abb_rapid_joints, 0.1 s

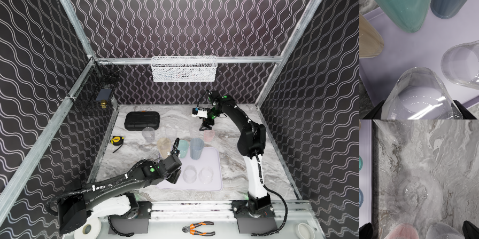R joints 18 133 127 -70 -27 -64, 457 -76 133, 6 51 -86, 100 -9 2, 93. L joints -60 64 40 -39 -14 -25, 169 103 106, 43 -24 -87, -49 -87 0, 71. Camera -123 58 881, 63 0 -77, -1 -100 -1
T_ROB_R: MoveAbsJ [18.1,132.7,126.9,-70.1,-27.2,-63.9], vmax, fine, tool0;
T_ROB_R: g_MoveTo 93.2;
T_ROB_L: MoveAbsJ [-59.7,63.6,39.8,-39.1,-14.2,-25.4], vmax, fine, tool0;
T_ROB_L: g_MoveTo 71.0;

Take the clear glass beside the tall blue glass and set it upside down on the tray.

T_ROB_R: MoveAbsJ [18.3,130.6,123.4,-68.2,-27.4,-63.5], vmax, fine, tool0;
T_ROB_R: g_MoveTo 94.0;
T_ROB_L: MoveAbsJ [-59.5,64.6,37.1,-35.3,-14.2,-25.4], vmax, fine, tool0;
T_ROB_L: g_MoveTo 66.6;
